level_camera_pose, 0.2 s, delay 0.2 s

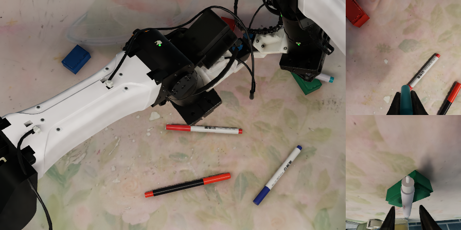R 233 808 368, 31 94 -13, 35 2 94, 33. L 23 769 294, 23 96 16, 57 0 -82, 13. Camera 855, -3 94 33, 100 3 0
R558702342531594487535502594033 L506692324523596516557500418013

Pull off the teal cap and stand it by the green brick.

R558700343531594487536501593034 L506692324523596516557500418000
